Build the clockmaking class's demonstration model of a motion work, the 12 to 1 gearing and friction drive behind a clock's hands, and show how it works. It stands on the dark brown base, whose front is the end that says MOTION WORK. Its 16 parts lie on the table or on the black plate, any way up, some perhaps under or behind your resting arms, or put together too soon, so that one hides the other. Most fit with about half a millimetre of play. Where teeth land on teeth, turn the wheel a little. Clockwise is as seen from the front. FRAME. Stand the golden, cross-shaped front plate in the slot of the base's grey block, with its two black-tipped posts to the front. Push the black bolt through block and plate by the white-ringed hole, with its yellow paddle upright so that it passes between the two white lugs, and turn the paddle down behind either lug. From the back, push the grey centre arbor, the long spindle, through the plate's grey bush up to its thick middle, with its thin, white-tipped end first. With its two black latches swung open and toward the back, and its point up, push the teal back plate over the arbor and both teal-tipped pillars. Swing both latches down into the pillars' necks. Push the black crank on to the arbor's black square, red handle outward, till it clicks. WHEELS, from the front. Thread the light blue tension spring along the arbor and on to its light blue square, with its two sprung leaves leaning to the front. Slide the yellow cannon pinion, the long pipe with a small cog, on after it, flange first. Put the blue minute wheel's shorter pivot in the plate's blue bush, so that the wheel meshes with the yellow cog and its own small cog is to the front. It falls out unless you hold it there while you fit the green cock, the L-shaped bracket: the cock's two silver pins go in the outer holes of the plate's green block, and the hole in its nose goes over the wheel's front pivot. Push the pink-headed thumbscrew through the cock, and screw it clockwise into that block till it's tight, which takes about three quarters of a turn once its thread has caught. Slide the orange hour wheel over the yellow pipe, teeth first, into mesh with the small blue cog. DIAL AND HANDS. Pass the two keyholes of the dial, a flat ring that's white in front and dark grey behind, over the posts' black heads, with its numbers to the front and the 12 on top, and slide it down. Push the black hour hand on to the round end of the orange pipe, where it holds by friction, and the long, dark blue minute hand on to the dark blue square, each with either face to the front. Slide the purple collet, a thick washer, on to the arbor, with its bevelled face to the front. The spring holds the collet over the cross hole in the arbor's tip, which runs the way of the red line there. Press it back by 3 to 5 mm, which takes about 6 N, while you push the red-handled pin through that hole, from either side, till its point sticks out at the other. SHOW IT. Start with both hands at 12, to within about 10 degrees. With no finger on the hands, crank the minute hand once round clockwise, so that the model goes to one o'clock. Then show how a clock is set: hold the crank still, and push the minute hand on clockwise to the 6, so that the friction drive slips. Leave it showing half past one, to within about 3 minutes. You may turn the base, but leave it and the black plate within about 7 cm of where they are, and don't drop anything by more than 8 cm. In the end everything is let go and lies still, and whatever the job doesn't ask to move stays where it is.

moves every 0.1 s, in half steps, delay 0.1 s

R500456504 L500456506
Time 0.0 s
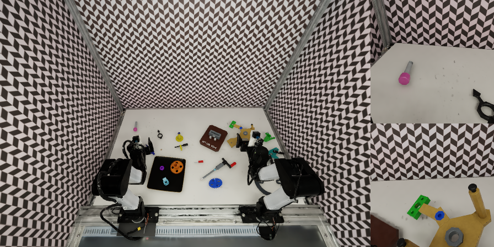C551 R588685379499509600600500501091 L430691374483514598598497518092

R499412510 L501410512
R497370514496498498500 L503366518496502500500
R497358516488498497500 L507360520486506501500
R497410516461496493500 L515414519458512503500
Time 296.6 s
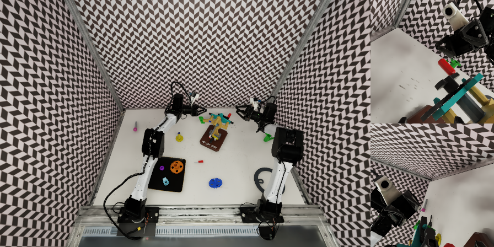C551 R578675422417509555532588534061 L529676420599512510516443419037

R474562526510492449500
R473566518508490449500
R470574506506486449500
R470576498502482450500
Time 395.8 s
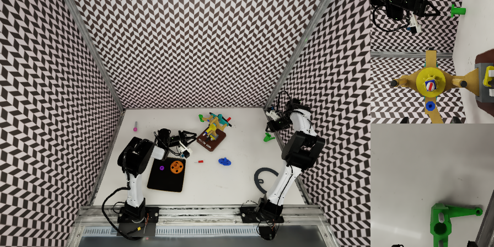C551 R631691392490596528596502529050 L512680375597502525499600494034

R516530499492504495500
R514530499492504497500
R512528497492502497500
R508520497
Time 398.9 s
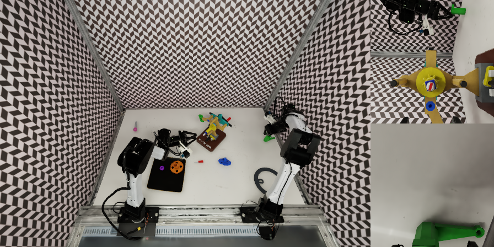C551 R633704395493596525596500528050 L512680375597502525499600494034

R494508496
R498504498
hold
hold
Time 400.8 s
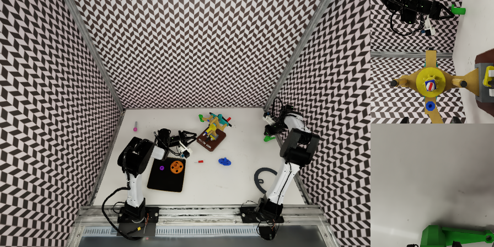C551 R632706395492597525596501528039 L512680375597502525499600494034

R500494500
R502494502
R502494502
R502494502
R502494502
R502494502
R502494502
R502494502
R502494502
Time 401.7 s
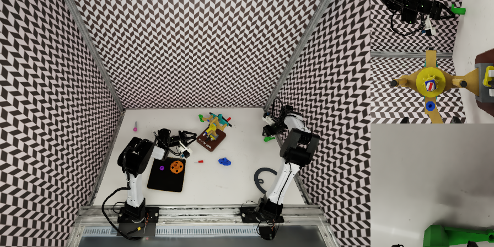C551 R632706394492597525596501528050 L512680375597502525499600494034

R502496502
hold
hold
hold
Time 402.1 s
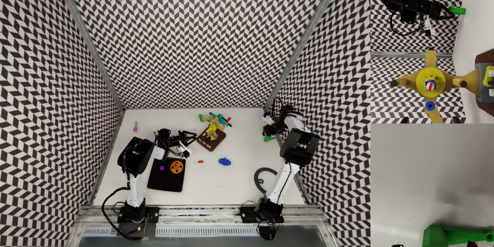C551 R632705395492596525596501528050 L512680375597502525499600494034

hold
R501482488496500500500
R500466476494500502500
R506430474502506500500
R512402471510512497500
R508390465522524496500
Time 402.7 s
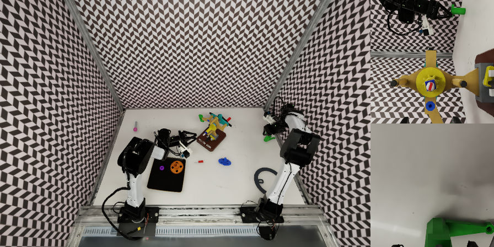C551 R631700392491597524596502527050 L512680375597502525499600494034

R507394461532534496500
R501418452534542500500
R499438456536544501500
R499452462538544503500
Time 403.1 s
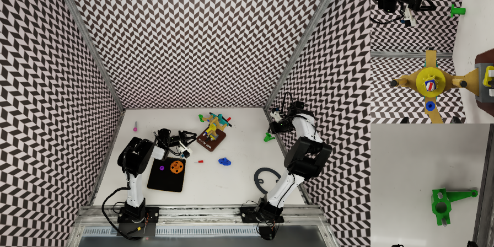C551 R630684384498592539599498510050 L512680375597502525499600494034

R501454464540544503500
R506462475538538503500
R509468487532530502500
R512478497526522500500
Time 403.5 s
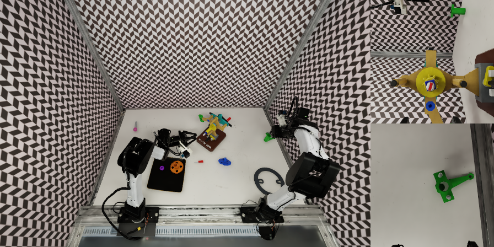C551 R628678376505585552600499491050 L512680375597502525499600494034

R510488497520516501500
R510492493518514501500
R509488491518514501500
R507486491518514501500
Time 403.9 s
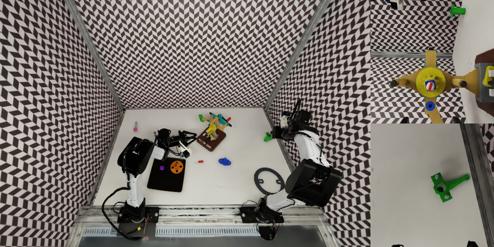C551 R628677374508582557599502484050 L512680375597502525499600494034

R508488497514510499500
R508492501510506497500
R510498505508504497500
R508500503506504498500
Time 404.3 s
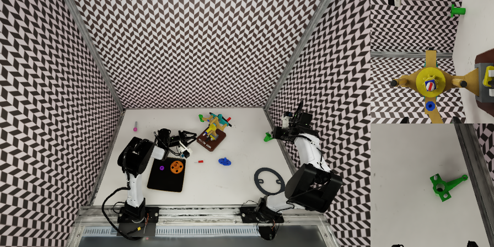C551 R627675374509579560598503481050 L512680375597502525499600494034

R508502503506502498500
R508502501506502498500
R508500501
R506496502
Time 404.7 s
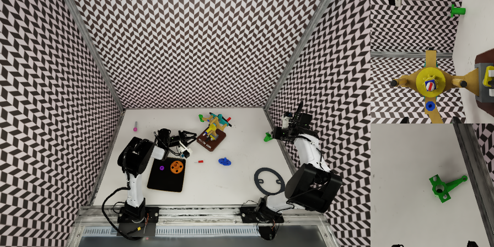C551 R628677374510579561598503481050 L512680375597502525499600494034

R504494502
hold
hold
hold
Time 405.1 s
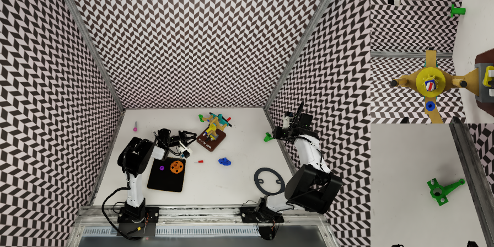C551 R629675374511577562598502480050 L512680375597502525499600494034

hold
R505510518486488499500
R511516537474478496500
R516524553466466494500
R514536551459460493500
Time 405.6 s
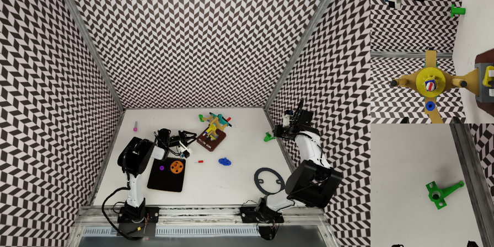C551 R631675378509580559599500484050 L512680375597502525499600494034

R505550536456456495500
R498556528454452497500
R494562523454452499500
R489564515456452503500
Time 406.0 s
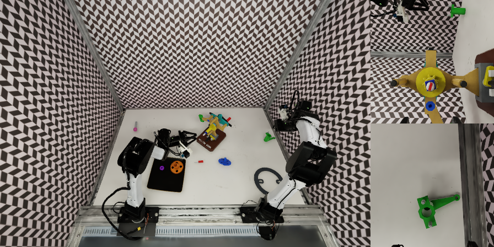C551 R636681389502590544600495505050 L512680375597502525499600494034

R482556501462460505500
R475550494470468504500
R473544492476476506500
R476540496482482505500
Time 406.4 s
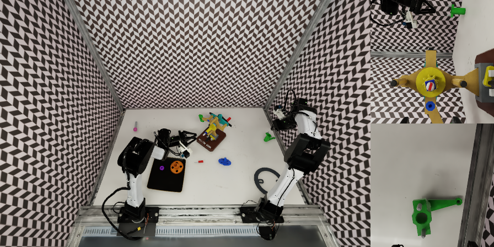C551 R636687390496594533598497518050 L512680375597502525499600494034

R480538501486484505500
R480538501486486505500
R480536503488488503500
R480536505488488505500
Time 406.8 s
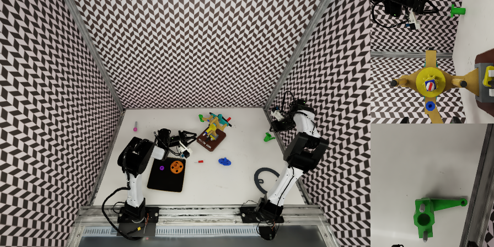C551 R636690391495595530598498522050 L512680375597502525499600494034

R480536507488488503500
R484532505490488503500
R484526503490490503500
R484518501492492503500
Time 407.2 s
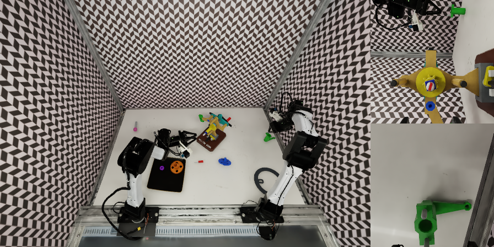C551 R635692391494596528597499524050 L512680375597502525499600494034

R486518501492492503500
R486518501492492503500
R486518501492492503500
R486516499492494503500
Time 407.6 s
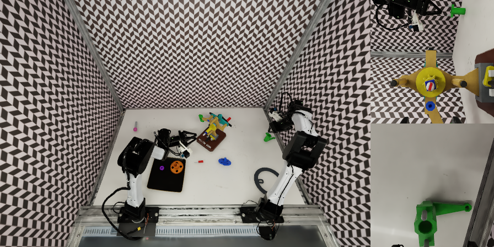C551 R635693392494596527597499525050 L512680375597502525499600494034

R488512497494496502500
R494504496
hold
hold
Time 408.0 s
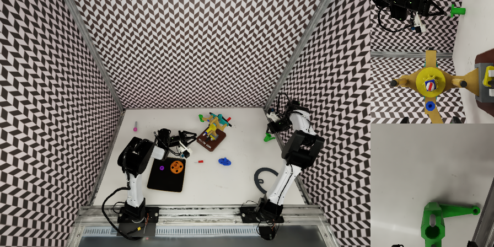C551 R633694392492597525596501527050 L512680375597502525499600494034

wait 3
R503514508
R501528516504500500500
R501526516
R499532516
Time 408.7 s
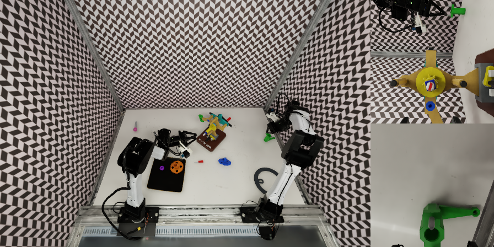C551 R634696393493596526596500528050 L512680375597502525499600494034

R495536510
R493540509
R494534504
R494530504
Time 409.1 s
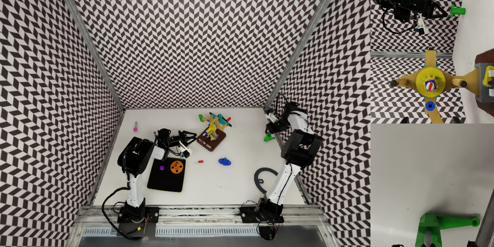C551 R634699394493596526596500528050 L512680375597502525499600494034

R494528500498502502500
R492532501
R492534499
R492536499494502502500
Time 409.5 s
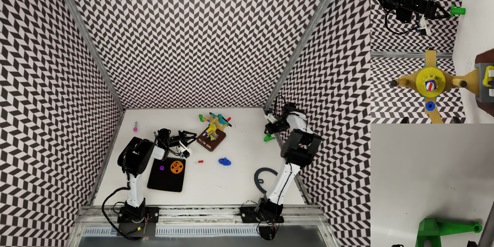C551 R633701395493596526596499529050 L512680375597502525499600494034

R492530499
R494522498
R496514498
R498510498
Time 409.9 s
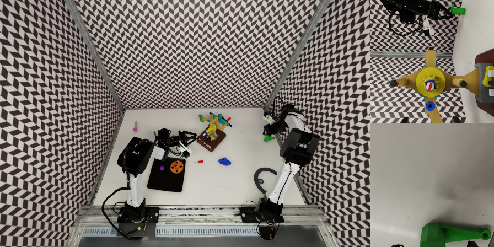C551 R633704395492597524596501529050 L512680375597502525499600494034

R500510498
R500510498
R498510496
R498508496
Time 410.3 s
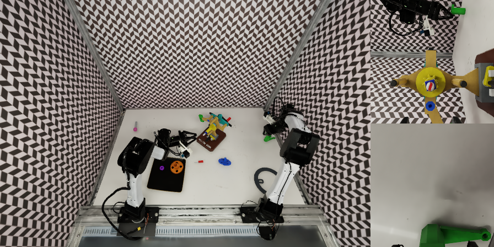C551 R633705395492597525596501528050 L512680375597502525499600494034

hold
hold
hold
hold
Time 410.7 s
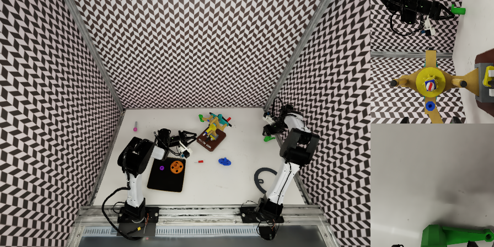C551 R632705395492597524596501528050 L512680375597502525499600494034

hold
R500498500500500500460
R500498500500500500460
R500498500500500500469
R498494498500500500484
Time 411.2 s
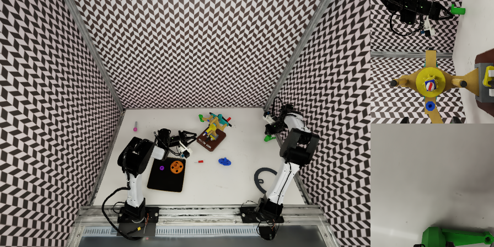C551 R633705396492596525596500528017 L512680375597502525499600494034

R500494498500500500484
R498496496498500502484
R498496496
R498496496
R498496496
R500496496
R500496498
R500494498
R500494500
R500496500
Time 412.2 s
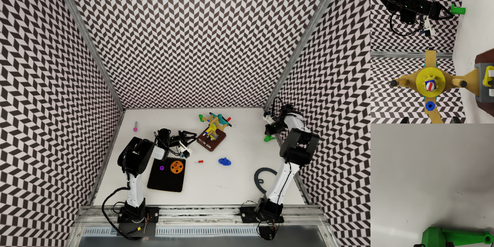C551 R632705395492597524596501528017 L512680375597502525499600494034

R502494504
R502496506
R502496506
R502498504
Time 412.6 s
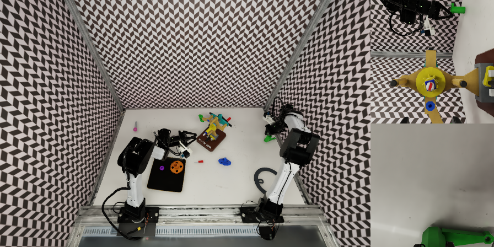C551 R632705394492597524596502528017 L512680375597502525499600494034

R502498504
R500476504 L504492498484500497510
R500454504 L508484495467500492510
R478436500500504506490 L512478493455500489505
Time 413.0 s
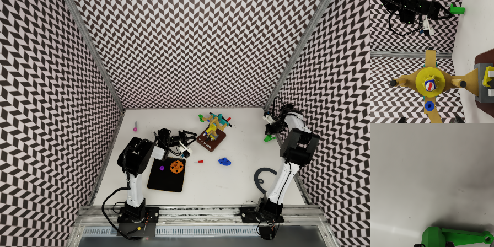C551 R632702396492597525596501528017 L512681375597503525500599488043

R455434493499510512490 L513470491453500487500
R447448486497510514490 L511464491461498489500
R427448483497514518490 L511460489465500490500
R415438486501516520490 L509462491465500490500
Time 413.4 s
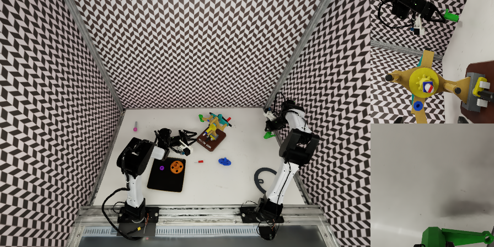C551 R627697395488597523597507524017 L513680375597504525505595468043

R407428489506520524490 L509466491463498491500
R427438489507516518490 L510470493473498492500
R426450481504518522490 L511468491473500492500
R422460475498520524490 L511466491471500490500
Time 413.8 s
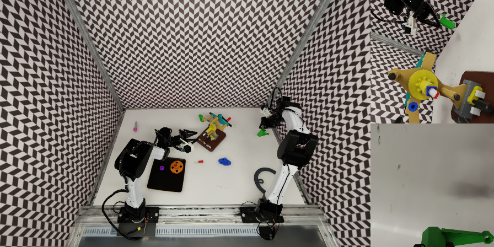C551 R616689395481594527597515517017 L514679374597505526508588454043

R410462472496522526490 L511462489469498490500
R426464477498516522490 L509462491477498492500
R424458473500518522490 L509462491475498490500
R424456469498520524490 L507464491473500490500
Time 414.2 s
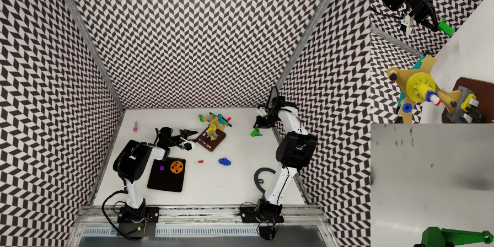C551 R605686393473592527596525508017 L514677373596505526511581442043

R413456464496522526490 L509464489467500490500
R428460475500516522490 L509464489477500492500
R428460471498516522490 L509462489475498490500
R427462467494518525490 L509462489473498490500
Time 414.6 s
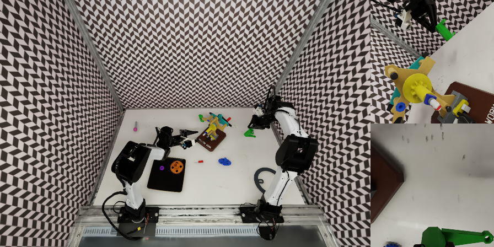C551 R594681389466590527593536500017 L515676372596506526514571431043

R417460462492520529490 L509462487469498490500
R432464469496514522490 L507464489477500492500
R431464465494514525490 L509464489475500490500
R429464463490516525490 L509464489473498490500
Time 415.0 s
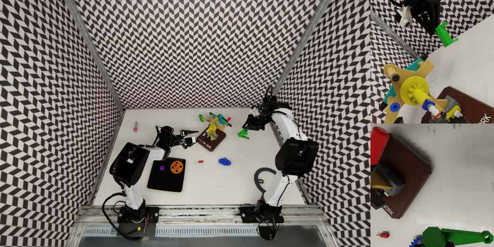C551 R584678386459587526589545492017 L516674371596507526517561423043

R419464456488518529490 L511460487469498488500
R408458452486518529490 L509454485469498488500
R408456452484518531490 L509456485467498488500
R413456458484518529490 L509460485465498488500
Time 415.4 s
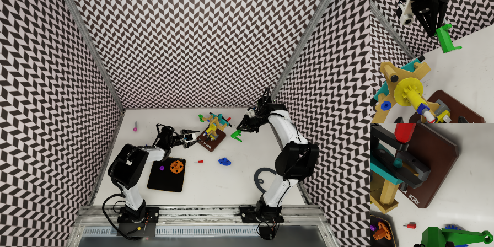C551 R571673380449583524581555481017 L517672369596507526520545413043

R411460464480518529490 L509460485465498488500
R410462470478518528490 L509460485465498488500
R412464476478516528490 L507458487467498488500
R435466485485512521490 L507462489477498490500
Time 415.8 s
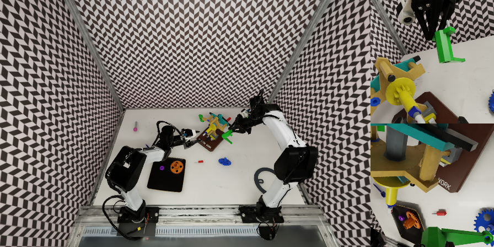C551 R559670376442579519573561470017 L517671368596509526523529407043

R445464492489510517490 L514464493485498491500
R452466499493510515490 L520464497491498493500
R452472499493508513490 L524464498495500492500
R456480499493506511490 L522462500497500492500
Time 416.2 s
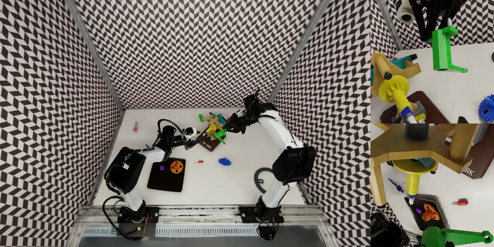C551 R549666374436575516566564461017 L519671367596509527525518405043

R462484501495504508490 L518466503500500494500
R468488504495504508490 L516472503
R472492504497502508490 L516474503500500496500
R474492504496502506490 L516478501
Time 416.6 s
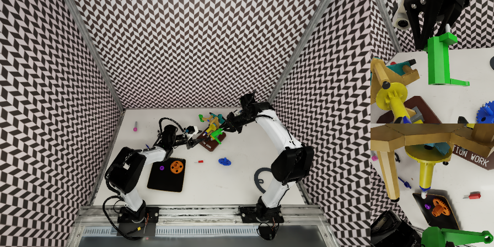C551 R545664374434574515563565457017 L521669367596508527525516404043

R474490504498502506490 L516480501
R472490504498500506490 L516482501500500496500
R478492504 L514482503
R484494505 L512482503
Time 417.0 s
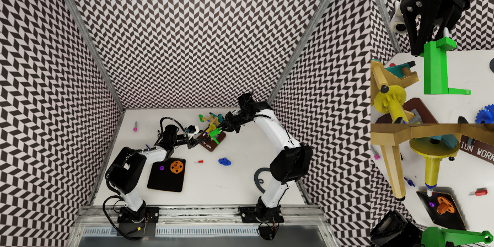C551 R542663374433573514561565455017 L522668367596508527525514404043

R490496503 L510482503
R490496503 L508480501
R490496503 L508480501
R492496503 L508484499
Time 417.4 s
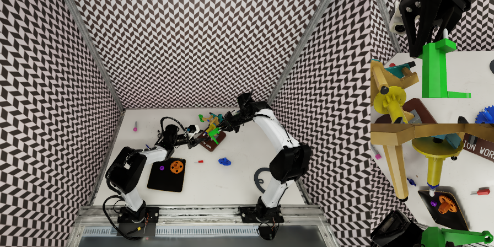C551 R542663374433573513561565455017 L522668367596508527526513404043

R492496503 L504490500
R494498502 L502494500
R496498502 L500496500
L500496500
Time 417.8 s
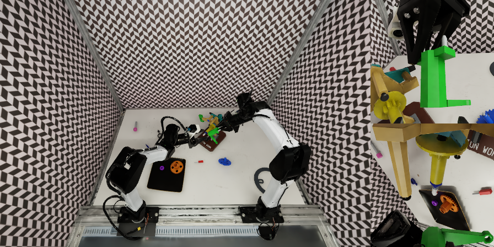C551 R541663374432572514561566456017 L523667367596507527525514404043

hold
hold
hold
L514498505500498500500
L529498510498496502500
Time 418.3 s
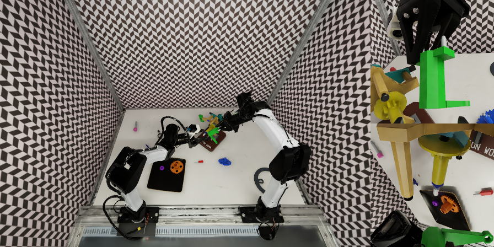C551 R541663374432572514561566456017 L524666367596507527526514404043

L537498513
L535506514494496502500
L527516512492496505500
L515520509492496505500
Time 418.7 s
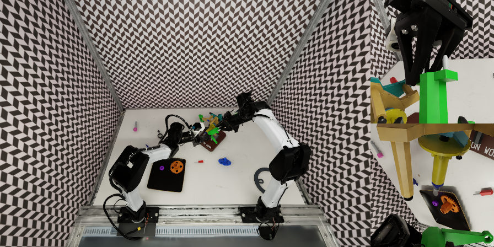C551 R541663374432572514561566456017 L529664368596506527526516405043

L512516505494498504500
L512514505
L516510505
L518512505
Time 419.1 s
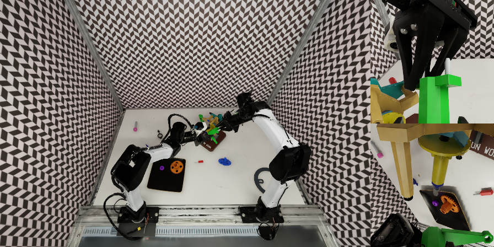C551 R541663374432572514561566456017 L532664369596506528527515405043

L518512503496502502500
L514512503
L508514503
L502514502
